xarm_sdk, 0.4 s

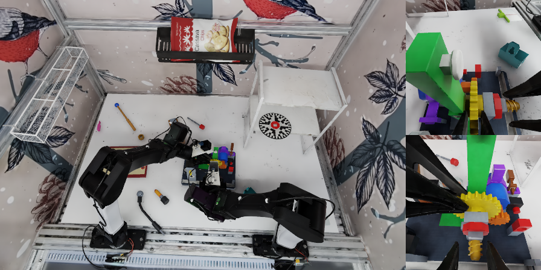R 241 -48 86, 87 -3 -49, -2 -100 2, 30. L 297 -30 106, -5 -86 -50, -100 6 0, 14. Camera -108 -19 932, 54 2 -84, 4 -100 0
right.set_servo_cartesian([241.5, -47.7, 85.9, 177.9, -60.6, 0.6])
right.set_gripper_position(275)
left.set_servo_cartesian([297.0, -30.2, 106.4, -179.8, -59.9, -93.4])
left.set_gripper_position(125)

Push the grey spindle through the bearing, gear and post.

right.set_servo_cartesian([214.1, -60.2, 104.5, 177.9, -59.0, 4.1])
right.set_gripper_position(282)
left.set_servo_cartesian([297.8, -9.8, 116.5, -179.7, -59.8, -93.3])
left.set_gripper_position(114)
